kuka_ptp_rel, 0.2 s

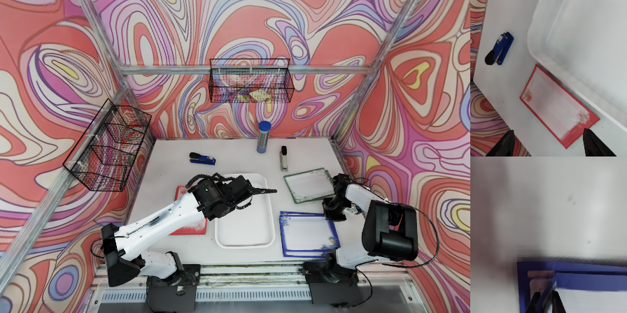R joints -13 88 46 -50 0 76, 217 -357 23, -3 1 -100, -100 1 3, 12. L joints -59 78 80 -76 -33 7, 215 120 240, 58 8 -81, -70 -46 -55, 60. Camera -123 64 882, 64 0 -77, -1 -100 0

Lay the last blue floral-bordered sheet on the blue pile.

R: PTP_REL {A1 0.21, A2 1.04, A3 0.93, A4 0.52, A5 -0.15, A6 0.24}
R: GRIP(20.5)
L: GRIP(60.3)
